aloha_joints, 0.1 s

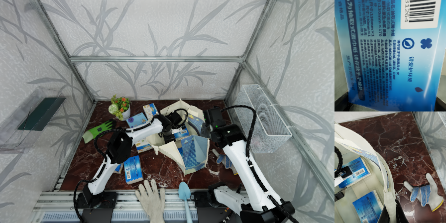R joints 17 63 72 -65 19 24, 267 -284 275, 60 -17 -78, -24 -97 2, 8. L joints -49 136 117 -55 -12 26, 372 -71 63, 33 -7 -94, -91 -28 -30, 94. Camera -124 -60 881, 65 -1 -76, -1 -100 0
[-0.855, 2.376, 2.046, -0.957, -0.204, 0.462, 0.99, 0.296, 1.092, 1.251, -1.129, 0.338, 0.420, 0.08]

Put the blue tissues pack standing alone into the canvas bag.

[-0.854, 2.350, 2.026, -0.937, -0.195, 0.466, 1.00, 0.305, 1.092, 1.252, -1.139, 0.337, 0.417, 0.00]
